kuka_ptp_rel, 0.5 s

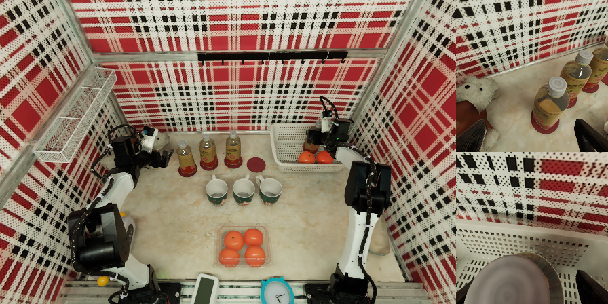R joints -9 132 100 3 -13 -7, 642 -368 133, 87 8 -48, 9 -100 0, 94. L joints 12 92 62 1 31 17, 471 317 220, 83 -36 -42, -40 -92 -1, 94. Camera -116 34 898, 64 2 -77, 1 -100 -2

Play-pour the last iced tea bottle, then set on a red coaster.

R: PTP_REL {A1 -0.03, A2 -0.13, A3 -0.22, A4 0.13, A5 -0.01, A6 0.02}
R: GRIP(90.3)
L: GRIP(94.4)
